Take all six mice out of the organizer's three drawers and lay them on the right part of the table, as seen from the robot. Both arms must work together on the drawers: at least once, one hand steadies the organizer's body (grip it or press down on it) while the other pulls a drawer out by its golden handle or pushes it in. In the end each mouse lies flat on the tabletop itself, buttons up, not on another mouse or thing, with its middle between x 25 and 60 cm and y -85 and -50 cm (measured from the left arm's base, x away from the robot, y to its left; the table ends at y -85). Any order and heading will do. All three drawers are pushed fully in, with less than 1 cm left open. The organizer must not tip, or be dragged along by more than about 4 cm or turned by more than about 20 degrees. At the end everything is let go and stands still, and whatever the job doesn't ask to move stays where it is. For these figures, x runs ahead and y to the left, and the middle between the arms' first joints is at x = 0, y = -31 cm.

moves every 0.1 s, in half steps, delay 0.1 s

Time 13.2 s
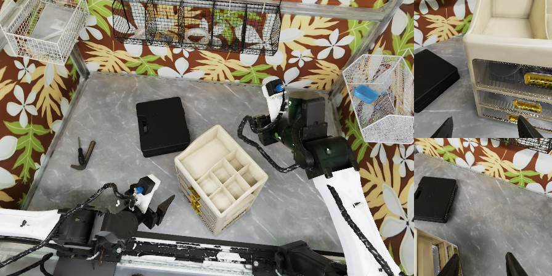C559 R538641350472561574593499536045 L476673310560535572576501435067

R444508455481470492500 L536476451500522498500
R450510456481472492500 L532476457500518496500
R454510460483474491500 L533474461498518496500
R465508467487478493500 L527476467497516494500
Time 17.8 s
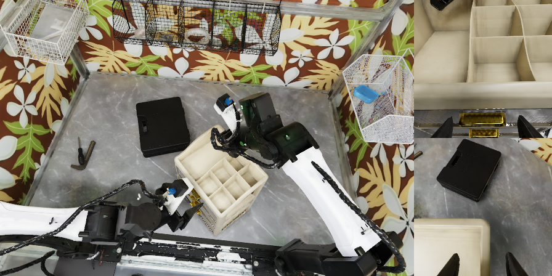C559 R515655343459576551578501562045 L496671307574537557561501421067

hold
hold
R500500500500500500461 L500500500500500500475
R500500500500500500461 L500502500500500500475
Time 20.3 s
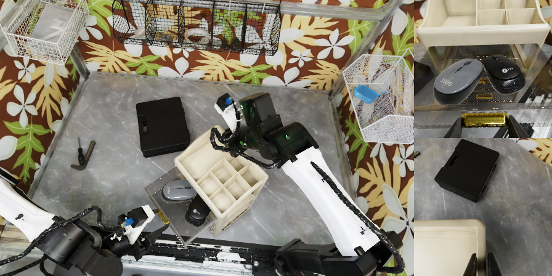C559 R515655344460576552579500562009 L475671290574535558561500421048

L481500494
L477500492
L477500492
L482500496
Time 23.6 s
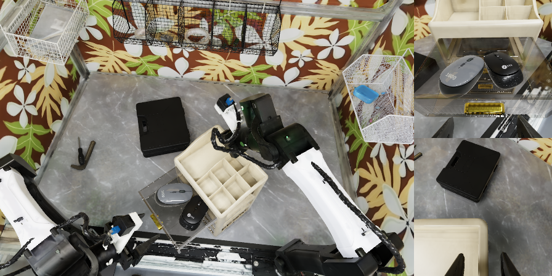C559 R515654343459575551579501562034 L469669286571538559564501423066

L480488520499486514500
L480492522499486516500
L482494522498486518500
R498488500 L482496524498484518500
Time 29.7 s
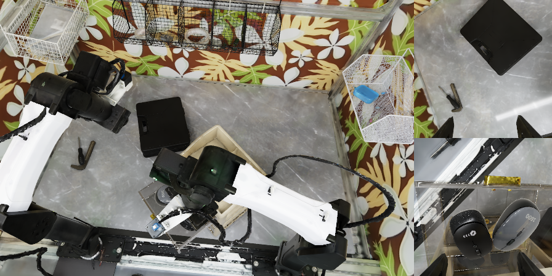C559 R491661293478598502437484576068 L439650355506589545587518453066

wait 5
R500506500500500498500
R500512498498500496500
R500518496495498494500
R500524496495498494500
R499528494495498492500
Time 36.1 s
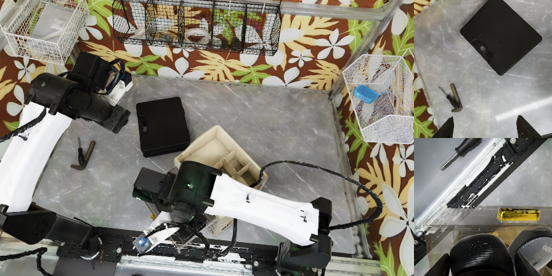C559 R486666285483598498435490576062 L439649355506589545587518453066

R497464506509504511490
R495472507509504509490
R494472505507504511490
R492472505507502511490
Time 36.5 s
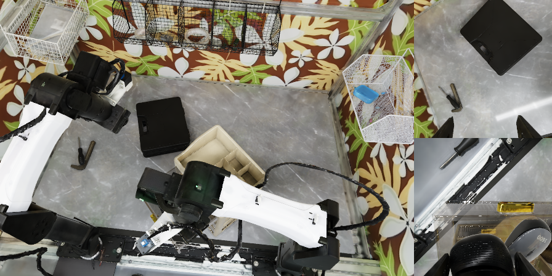C559 R487663285482598500436488576062 L439649355506589545587518453066

R494476503507502509490
R494480503505502510490
R498486500503500506490
R496494502
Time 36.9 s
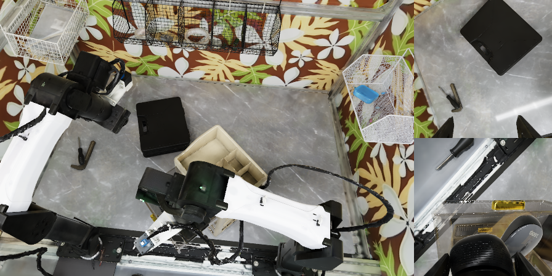C559 R487661285479598503437484576062 L439649355506589545587518453066

R494498503
R496502502
R496502502
R496502502
R498502502
R498504500
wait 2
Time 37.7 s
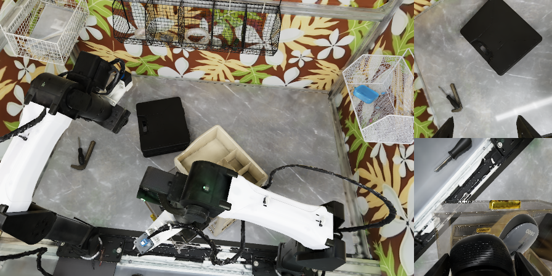C559 R486660285477597503438482576062 L439649355506589545587518453066

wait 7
R501484508507506505490
R499466516513510513490
R509440533520518522490
R518414547527524530490
R540396571531530535490
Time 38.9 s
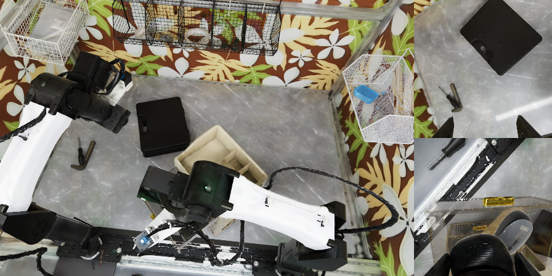C559 R486658287474596509440477577062 L439649355506589545587518453066

R558392591533532535490
R569416596528532526490
R564436587524524518490
R557452575519518512490
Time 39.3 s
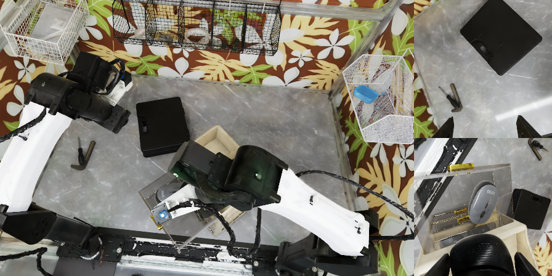C559 R495645300463590525457460581062 L439649355506589545587518453066

R535466551515510511490
R538468549513508509490
R545470552511506509490
R558472563509510509490
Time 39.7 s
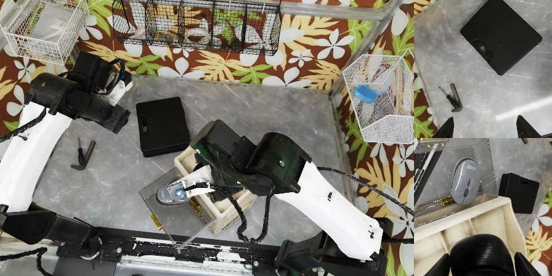C559 R503642309464587533465454582062 L439649355506589545587518453066

R542474544509506507490
R538478539507502507490
R540480541507502507490
R555478555507506507490
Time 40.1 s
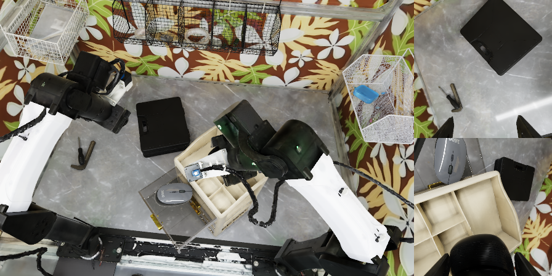C559 R511640318466586537470453583062 L439649355506589545587518453066

R540478539507502507490
R537480537507500507490
R540482541507502507490
R553484554505506508490
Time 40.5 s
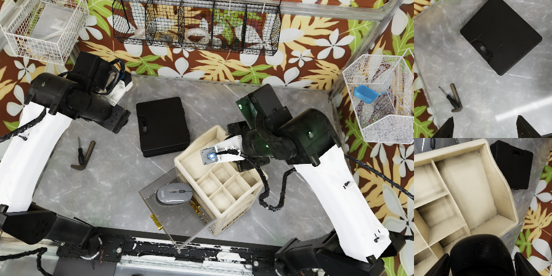C559 R520640326467586538475453585062 L439649355506589545587518453066

R536484541507504505490
R532492541505502506490
R536502543500502504490
R553508558498508504490
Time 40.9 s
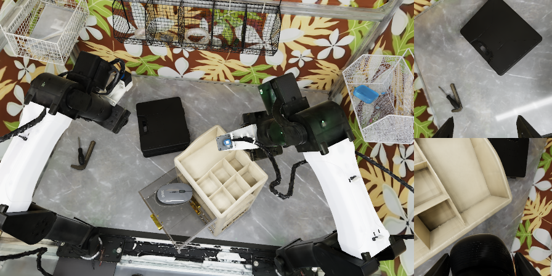C559 R528640333469586541480452586062 L439649355506589545587518453066

R536506545
R532512539500504502490
R534516539498504502490
R548528548496510500490
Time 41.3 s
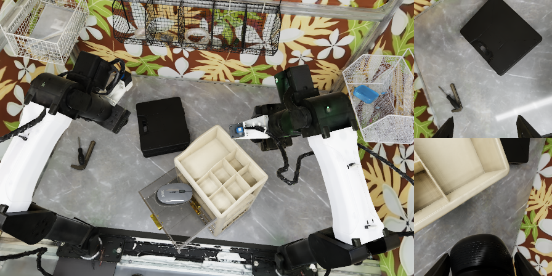C559 R537643340472587540485455588062 L439649355506589545587518453066

R536528541494508501490
R531538537492506499490
R533542537492508501490
R546552542488512499490
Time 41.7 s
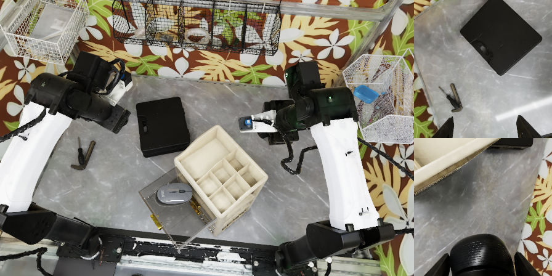C559 R544648346476589538490459591062 L439649355506589545587518453066

R535540535492510499490
R531542537490508499490
R535546535490510499490
R546558542488514499490
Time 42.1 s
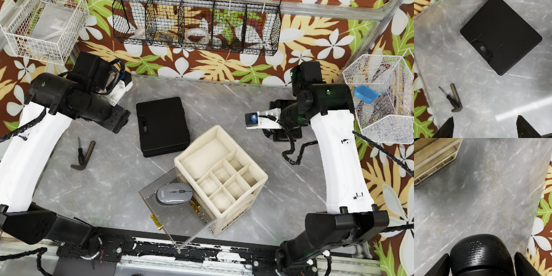C559 R550656351479592533495465594062 L439649355506589545587518453066

R535548531490512499490
R533550533490512499490
R535550535488512497490
R548562540486516497490
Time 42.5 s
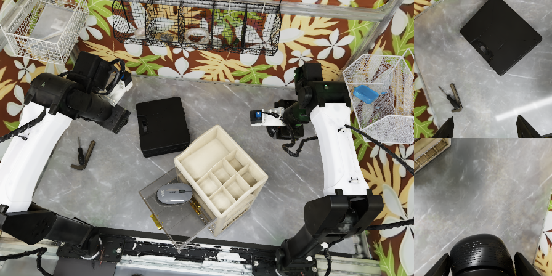C559 R556664356482594529501471596062 L439649355506589545587518453066

R539552531488514497490
R537550531488514497490
R537550531488514497490
R545564536484518495490
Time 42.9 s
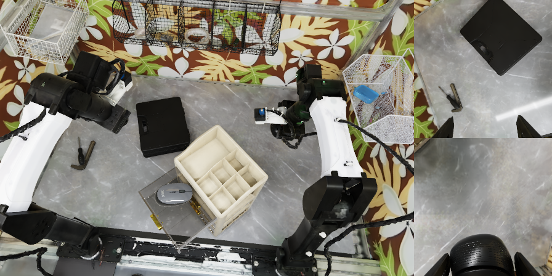C559 R562673361484596523506478597062 L439649355506589545587518453066

R539548531488516495490
R539544531490516497490
R539540533490516497490
R546552540488520497490
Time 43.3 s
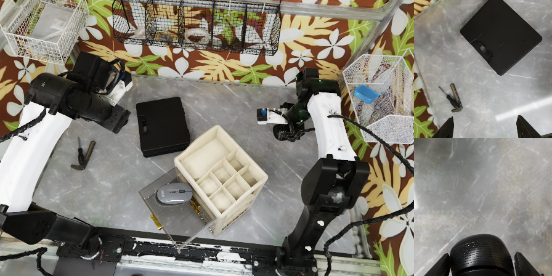C559 R567682365487598515511486598062 L439649355506589545587518453066

R537546529488516497490
R534552525486516497490
R536550525486516497490
R543558532484520497490
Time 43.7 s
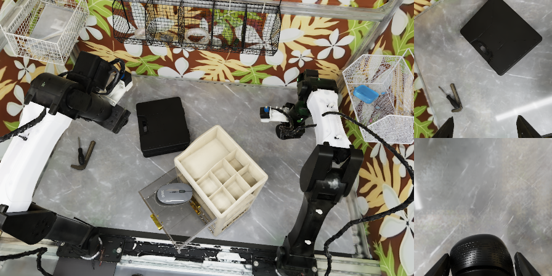C559 R572691372489599511517491598062 L439649355506589545587518453066

R536550519486516499490
R533556511484516499490
R531556511482516500490
R534566523482516500490
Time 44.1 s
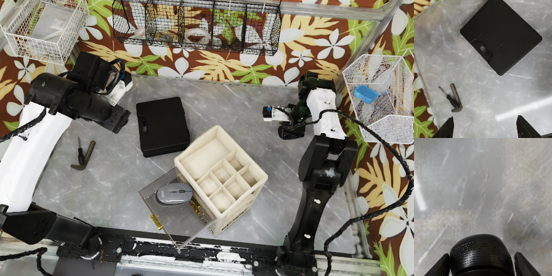C559 R577700376489599506524496597062 L439649355506589545587518453066

R529556511484514499490
R524556498482514500490
R520544494486512499490
R518544500488510499490
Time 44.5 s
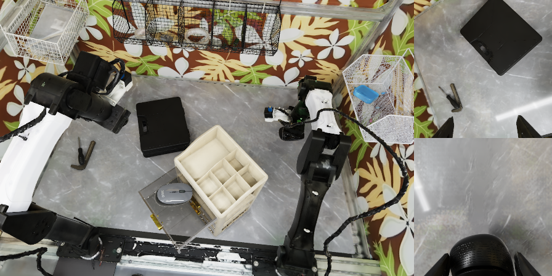C559 R581710380490599502528501596062 L439649355506589545587518453066

R518546500488510499490
R518540500490510499490
R514524499492508499490
R512518499494506499490
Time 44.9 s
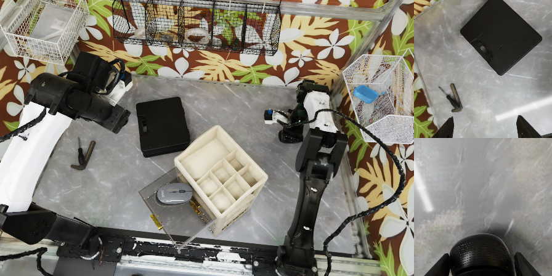C559 R583716381489599498531505595062 L439649355506589545587518453066

R510516499494506499490
R508522495494506501490
R509526493494506501490
R509526493492506501490
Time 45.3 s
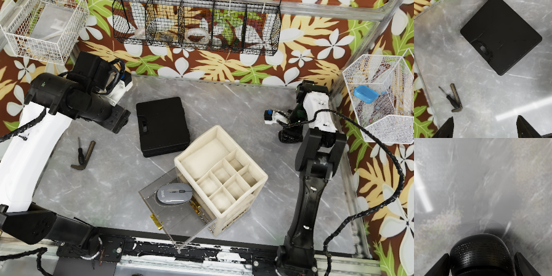C559 R583718383490599499531504595062 L439649355506589545587518453066

R507530489490506501490
R505528488490506501490
R505518490492506501490
R505512490494504501490
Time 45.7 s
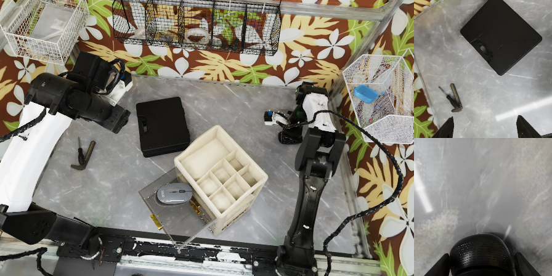C559 R584720383490599498532505595062 L439649355506589545587518453066

R505510490494504501490
R505512490494504501516
R505512488494504501516
R505510488494504501514
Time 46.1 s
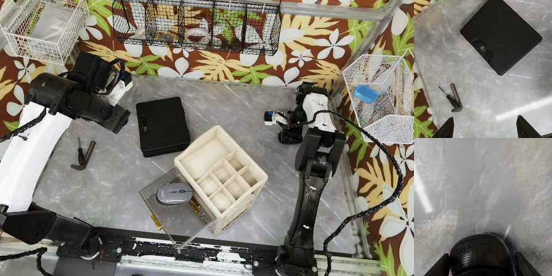C559 R584720383490599498532505595070 L439649355506589545587518453066

R501510488494504501500
R499506492
R497506492
R497504494
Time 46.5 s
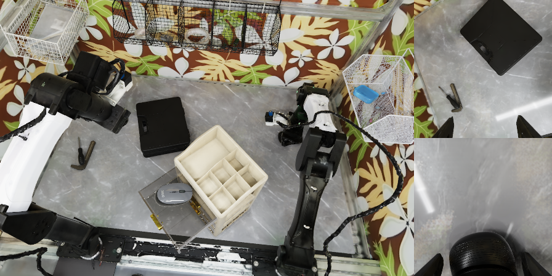C559 R585721382489599497534506594077 L439649355506589545587518453066

R497504494
R498502496
R498500496
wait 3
R496474496
R492448495502498500500
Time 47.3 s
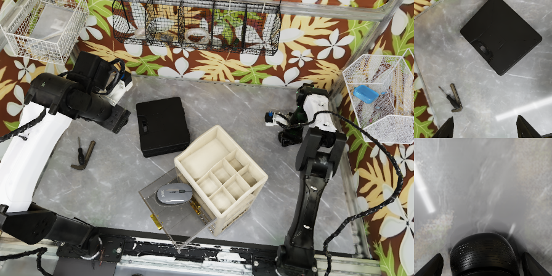C559 R585722382489599496534507594077 L439649355506589545587518453066

R483418491508494497500
R475394492518492496500
R457356488530486495500
R443330487542480494500
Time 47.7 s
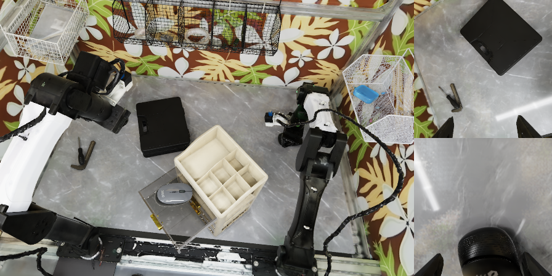C559 R583716378490599494533509594077 L439649355506589545587518453066

R456362498538484495500
R452372502544482496500
R448384501546480496500
R433378488550474498500
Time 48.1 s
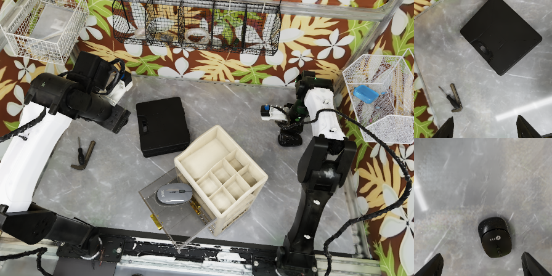C559 R575697374492599507526495596077 L439649355506589545587518453066

R421352491558470497500
R417340493562470500500
R417344491560472501500
R415356488553472503500
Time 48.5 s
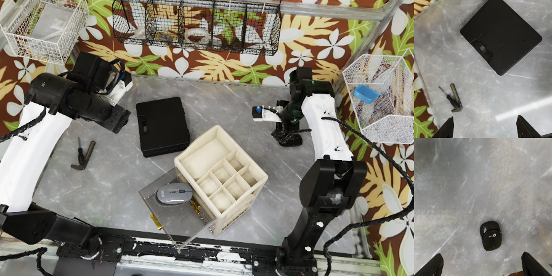C559 R563680368491596525513477596077 L439649355506589545587518453066

R412364482547474504500
R410366476543474504500
R409362470539476505500
R406356462535480505500
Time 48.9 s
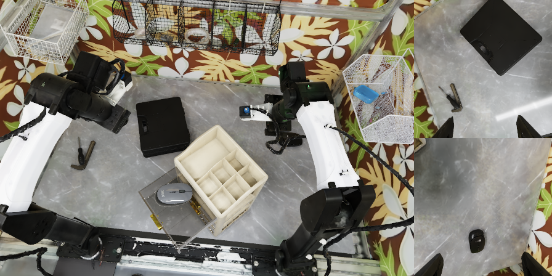C559 R549664364486591538499462592077 L439649355506589545587518453066

R408360454531484505500
R419384449522488504500
R431410446516492505500
R441426449514496503500
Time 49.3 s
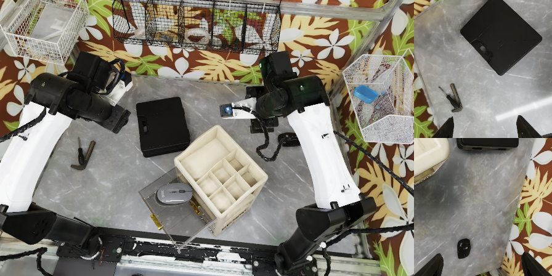C559 R533648357479587545489452587077 L439649355506589545587518453066

R463446467512500503500
R459450468512498505500
R453456466512498505500
R438452457515496507500
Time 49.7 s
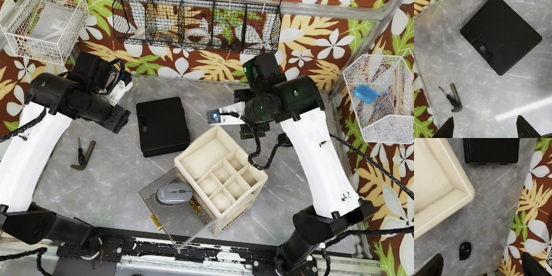C559 R525643349478587544484452586077 L439649355506589545587518453066

R447454471515496509500
R451458470515500509500
R449462468515500509500
R436464458515498509500
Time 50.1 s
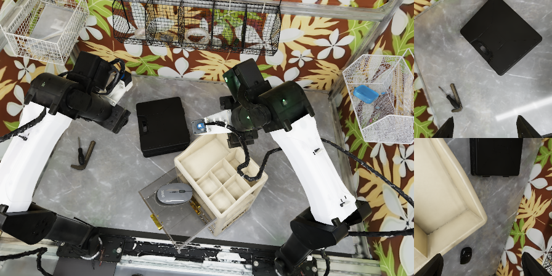C559 R516641342477587544480452585077 L439649355506589545587518453066

R449464470515498511500
R453466472515500513500
R449468468515500513500
R436472458513498513500
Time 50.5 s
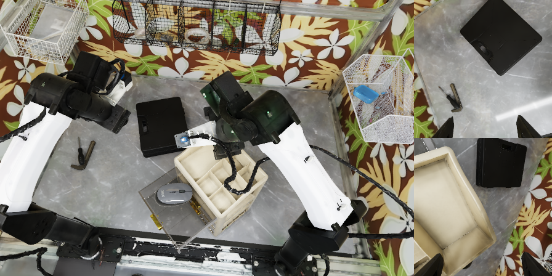C559 R507641335476587543476451584077 L439649355506589545587518453066

R447472469513498513500
R453482472509500511500
R449492468507498509500
R438502457505494506500
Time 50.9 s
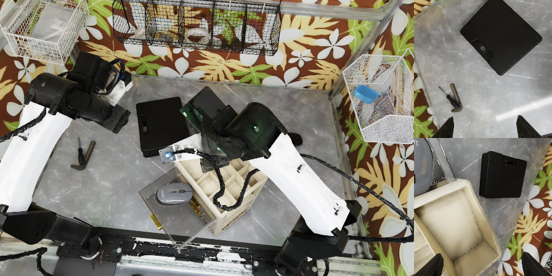C559 R499641327474586543472450582077 L439649355506589545587518453066

R447500469503494508500
R453508472500494504500
R457516468496492502500
R450528454494488499500
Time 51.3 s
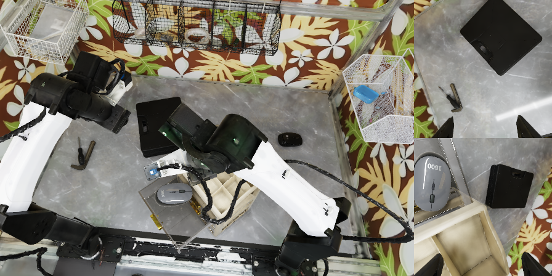C559 R491645320474588539466454582077 L439649355506589545587518453066

R457520464496490500500
R465522469494488499500
R472522474494488499500
R473524472492488499500
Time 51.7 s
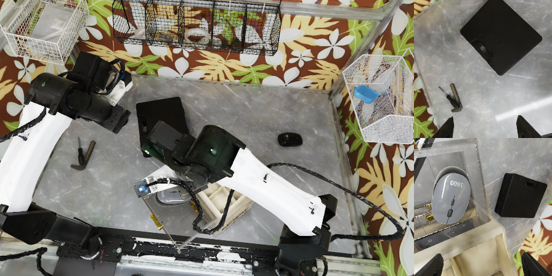C559 R486651313478592533458460581077 L439649355506589545587518453066

R471524470492486499500
R474514480494488503500
R478508484496488502500
R481506486496488504500
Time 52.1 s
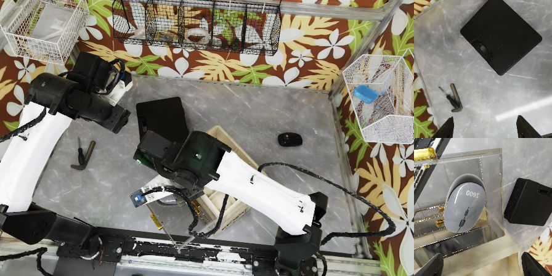C559 R485657310482594527452467581077 L439649355506589545587518453066

R481506486498488504500
R481506486498488504500
R479504488498490504500
R479504490498490504500
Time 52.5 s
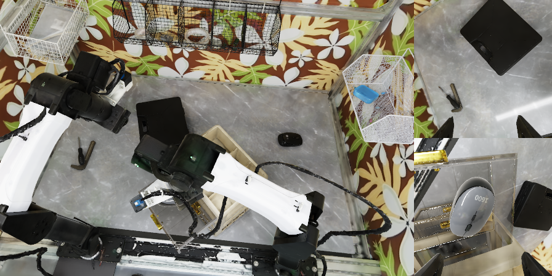C559 R484659308484596525448471581077 L439649355506589545587518453066

R481506490496490504500
R483500491499490506500
R485494493501492506500
R486490495501494508500
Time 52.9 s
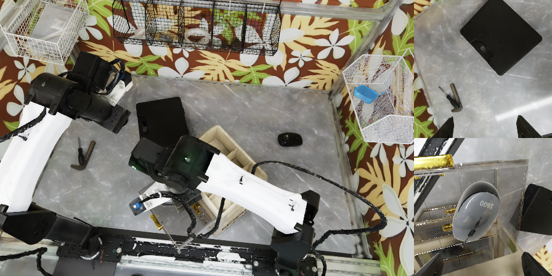C559 R484661307486597522446474580077 L439649355506589545587518453066

R484488495501494508500
R484486497503494510500
R484484497503494512500
R484484497503496512500
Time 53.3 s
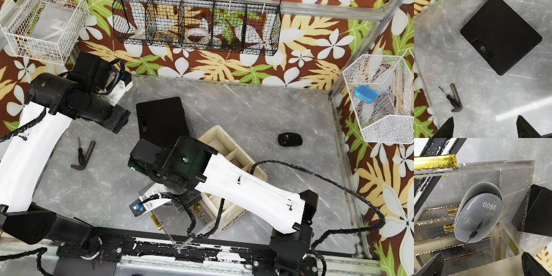C559 R484662307487597521445475580077 L439649355506589545587518453066

R486484499503498512500
R492484501503498510500
R496486500503500506500
R500488500
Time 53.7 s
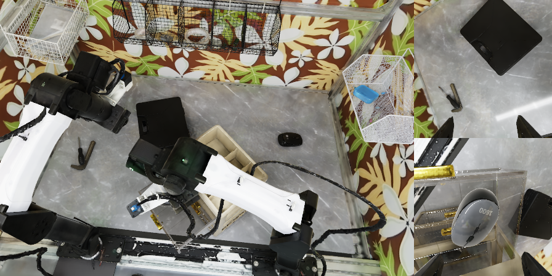C559 R482662306484596522444473578077 L439649355506589545587518453066

R502488500
R504490500
R504492500
R504498500
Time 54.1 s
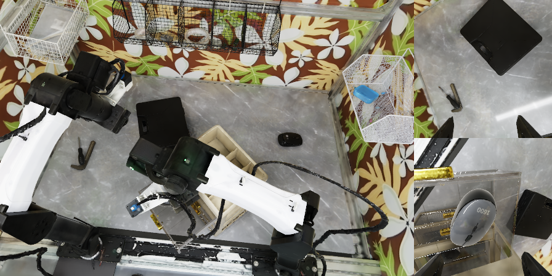C559 R481660306482596522445472578077 L439649355506589545587518453066

hold
hold
hold
hold
R502504502
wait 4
R502508500
R502514500498502498500
R504520502496504496500
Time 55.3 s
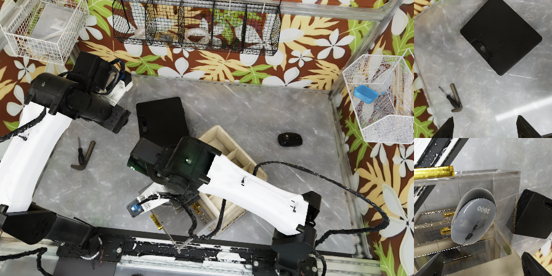C559 R482660306482596522444472578077 L439649355506589545587518453066

R504522502498504496500
R502520504498506498500
R502522504498506498500
R501518506498506498500
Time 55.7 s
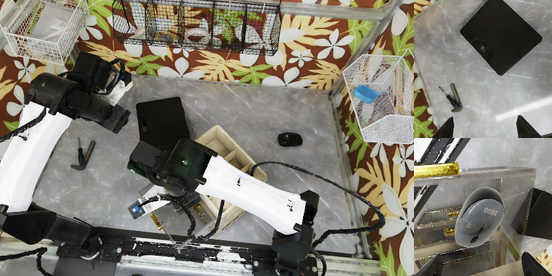C559 R483664306486597521445475579077 L439649355506589545587518453066

R501518506
R501518506498504498500
R501522506
R499520506498502498500
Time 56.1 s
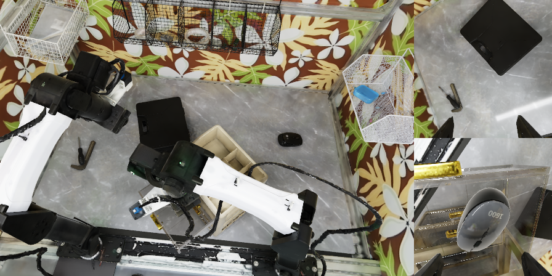C559 R483666305488597520445477580077 L439649355506589545587518453066

R499524508
R499522508498502498500
R501524508496502496500
R499524508
